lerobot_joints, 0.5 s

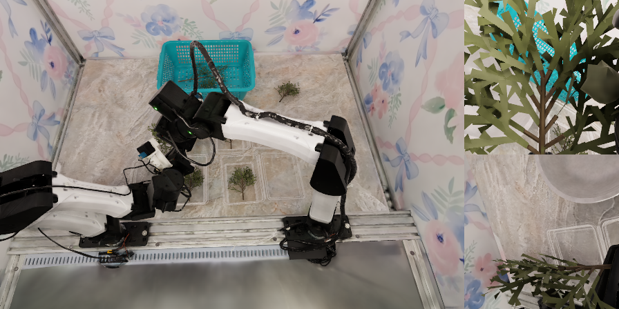R joints 64 102 96 -44 2 85, 213 125 224, 30 56 -77, -26 -73 -63, 24. L joints -73 73 15 38 -65 -57, 222 102 144, 98 -11 -16, 1 -78 62, 7. Camera -169 -39 838, 46 -2 -89, -4 -100 0
{"right_j1.pos": 64.4, "right_j2.pos": 101.9, "right_j3.pos": 95.9, "right_j4.pos": -43.8, "right_j5.pos": 1.8, "right_j6.pos": 85.0, "right_grip.pos": 26, "left_j1.pos": -72.6, "left_j2.pos": 72.9, "left_j3.pos": 15.0, "left_j4.pos": 38.5, "left_j5.pos": -65.4, "left_j6.pos": -56.6, "left_grip.pos": 7}

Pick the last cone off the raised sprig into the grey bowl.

{"right_j1.pos": 64.0, "right_j2.pos": 103.8, "right_j3.pos": 95.1, "right_j4.pos": -43.1, "right_j5.pos": 2.4, "right_j6.pos": 84.8, "right_grip.pos": 26, "left_j1.pos": -72.6, "left_j2.pos": 72.9, "left_j3.pos": 15.0, "left_j4.pos": 38.5, "left_j5.pos": -65.4, "left_j6.pos": -56.6, "left_grip.pos": 0}
